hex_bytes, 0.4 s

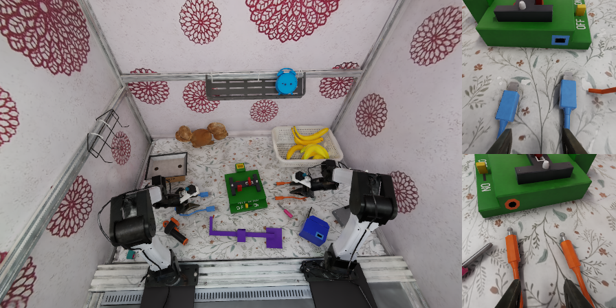R 288 825 472, -79 59 18, 16 -9 98, 40. L -181 830 410, 76 60 27, 28 8 -96, 48. Camera 881, -1 77 64, 100 2 0

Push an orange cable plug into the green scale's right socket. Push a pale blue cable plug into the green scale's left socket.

80E7E587D92A7FB7759098298578996A87FF8BD7CC
